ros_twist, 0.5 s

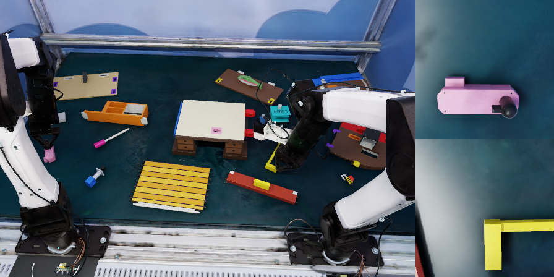R 212 -210 43, 9 24 -97, 87 -49 -4, 24. L 261 426 77, -12 24 -96, 89 45 0, 88. Camera -296 -34 686, 67 3 -74, 4 -100 0

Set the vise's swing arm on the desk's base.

right_twist: {linear: {x: 0.000, y: 0.001, z: 0.000}, angular: {x: 0.00, y: 0.00, z: 0.00}}
right_gripper: {position: 0.025}
left_twist: {linear: {x: 0.000, y: 0.000, z: 0.000}, angular: {x: 0.00, y: 0.00, z: 0.00}}
left_gripper: {position: 0.088}
